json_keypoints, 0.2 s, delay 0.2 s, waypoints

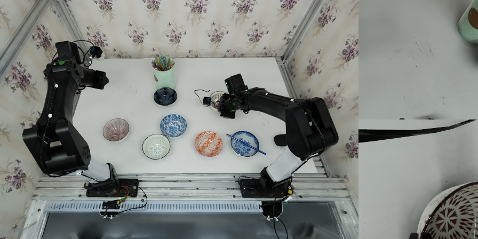R 342 -149 55, 38 27 -88, 92 -17 34, 4. L 375 344 223, 60 -17 -78, -26 -97 0, 18. Camera -179 29 818, 52 1 -85, 0 -100 -1
{"right": {"points": [296.8, -181.7, 161.4, 330.8, -146.7, 51.1, 353.2, -150.8, 59.3]}, "left": {"points": [302.1, 363.5, 316.1, 369.7, 325.2, 222.6, 379.6, 361.8, 222.5]}}

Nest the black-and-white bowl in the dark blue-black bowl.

{"right": {"points": [293.7, -182.5, 186.8, 326.1, -148.2, 76.1, 344.8, -151.9, 82.2]}, "left": {"points": [302.5, 363.0, 316.8, 370.2, 325.1, 223.3, 379.8, 361.4, 223.1]}}
